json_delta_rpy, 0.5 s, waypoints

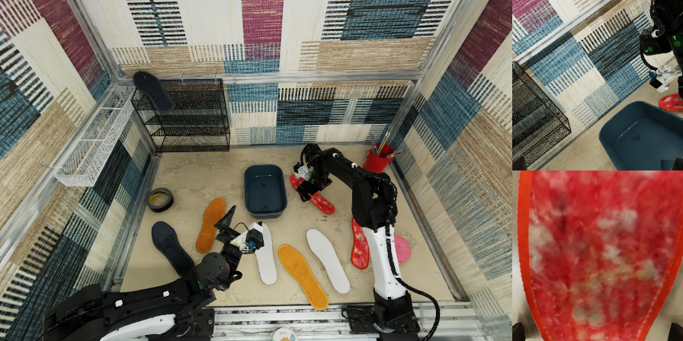R 459 -166 14, 5 4 -100, 60 -80 -1, 92. L 233 97 238, 93 -36 5, -26 -78 -57, 91. Camera -94 58 866, 63 1 -78, -2 -100 -2

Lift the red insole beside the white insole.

{"right": {"position": {"x": 1.0, "y": 1.0, "z": -14.8}, "rotation": {"roll": 0.3, "pitch": 0.1, "yaw": -0.1}, "grip": 0.36}, "left": {"position": {"x": 0.1, "y": 0.0, "z": 0.1}, "rotation": {"roll": -0.1, "pitch": 0.0, "yaw": 0.0}, "grip": 1.00}}
